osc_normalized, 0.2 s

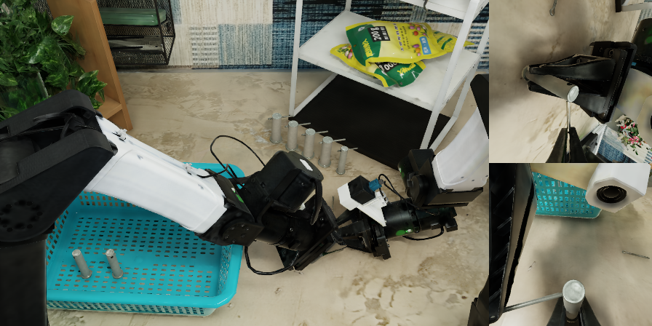R 250 -125 22, -5 94 -34, 100 5 1, 13. L 202 -128 67, 23 -72 -66, 20 -63 75, 5. Camera -244 0 713, 69 2 -72, 2 -100 -2

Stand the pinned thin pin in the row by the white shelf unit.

[0.000, 0.000, 0.000, 0.000, 0.000, 0.000, 1.00, 0.007, 0.000, -0.003, 0.028, -0.105, -0.082, 1.00]
